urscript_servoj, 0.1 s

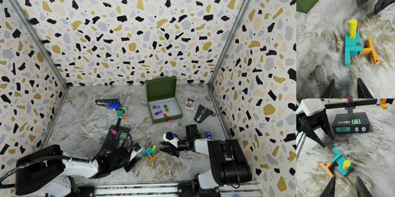R joints 3 86 22 -5 -64 -60, 211 -143 68, 13 90 -41, 98 -18 -9, 33. L joints -63 89 23 24 -6 -4, 171 2 38, 43 -62 -66, -83 -56 -2, 32. Camera -119 -55 884, 64 -2 -77, -3 -100 0
servoj([0.0547, 1.5027, 0.3864, -0.0880, -1.1166, -1.0432]) # right
rq_move(164) # right
servoj([-1.0992, 1.5488, 0.3933, 0.4219, -0.1031, -0.0644]) # left
rq_move(166) # left

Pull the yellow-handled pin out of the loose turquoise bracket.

rq_move(162) # right
servoj([-1.0952, 1.6290, 0.4466, 0.4923, -0.0913, -0.0692]) # left
rq_move(170) # left
